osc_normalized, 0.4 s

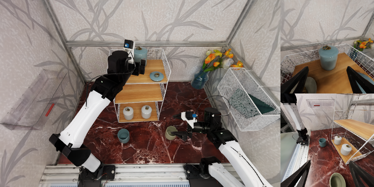R 187 -123 244, 25 93 -27, 96 -27 -1, 94. L 410 88 501, 94 -29 -16, -30 -95 0, 94. Camera -118 66 880, 63 -1 -77, -1 -100 1

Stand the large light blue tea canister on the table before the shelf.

[0.003, 0.000, 0.004, 0.001, -0.009, 0.000, -0.99, 0.251, -0.079, -0.056, 0.003, 0.005, -0.001, -1.00]
